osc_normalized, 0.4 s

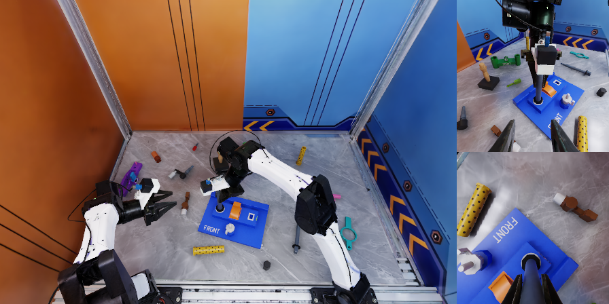R 306 89 115, -20 46 -86, 89 46 4, 18. L 246 243 205, 45 -86 -25, -88 -47 0, 40. Camera -135 49 872, 66 1 -75, 1 -100 -1

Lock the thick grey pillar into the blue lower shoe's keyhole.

[-0.007, -0.012, -0.036, 0.000, 0.000, 0.000, 1.00, 0.000, 0.000, 0.000, 0.000, 0.000, 0.000, 0.12]
